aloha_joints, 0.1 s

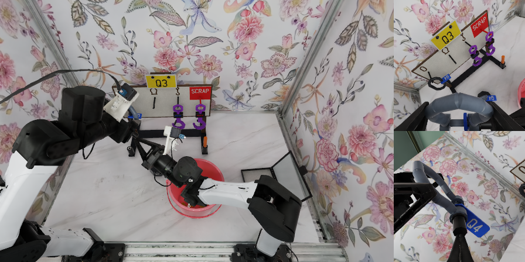R joints 61 96 56 61 5 52, 256 125 363, 53 77 35, 65 -11 -75, 0. L joints -36 78 112 -66 -16 16, 291 147 447, 83 -25 -51, -47 -80 -38, 75. Camera -130 -55 880, 64 0 -77, 0 -100 1
[-0.635, 1.355, 1.949, -1.160, -0.284, 0.272, 0.80, 1.061, 1.680, 0.984, 1.060, 0.087, 0.899, 0.00]

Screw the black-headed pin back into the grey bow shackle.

[-0.643, 1.352, 1.937, -1.181, -0.251, 0.267, 0.35, 1.055, 1.684, 0.992, 1.071, 0.071, 1.381, 0.00]
